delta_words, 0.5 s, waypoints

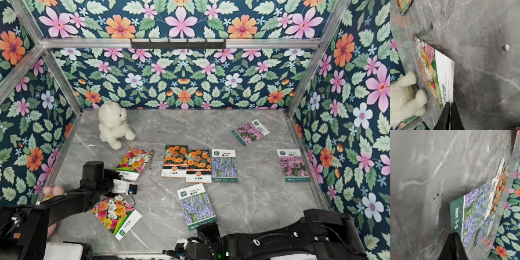R 28 833 234, -27 70 66, -20 -71 67, 3. L -308 845 437, 22 71 66, -19 70 -69, 3. Camera 885, 0 77 63, 100 0 0

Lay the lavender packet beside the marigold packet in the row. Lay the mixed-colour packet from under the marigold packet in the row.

R left 11 up 17 away 1 tipaway 1 tipleft 3 close 3 L right 1 up 32 away 24 tipaway 7 tipright 1 close 3
